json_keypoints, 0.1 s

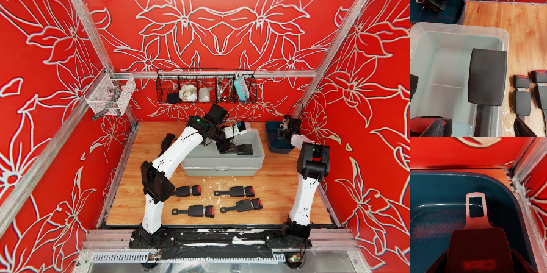R 600 -456 66, 73 -23 -64, -15 -97 17, 53. L 341 -62 276, 13 -67 -73, -99 -13 -6, 69. Camera -129 66 887, 65 0 -76, 0 -100 0
{"right": {"points": [512.3, -428.7, 142.7, 605.8, -420.0, 59.5, 594.6, -491.6, 71.9]}, "left": {"points": [325.3, 18.5, 363.7, 296.9, -68.2, 273.8, 385.3, -56.3, 278.8]}}

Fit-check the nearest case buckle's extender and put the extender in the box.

{"right": {"points": [510.3, -427.5, 112.5, 600.3, -438.4, 32.2, 595.6, -469.8, 37.7]}, "left": {"points": [333.2, 61.2, 372.8, 304.1, -29.0, 286.4, 393.7, -17.8, 291.9]}}
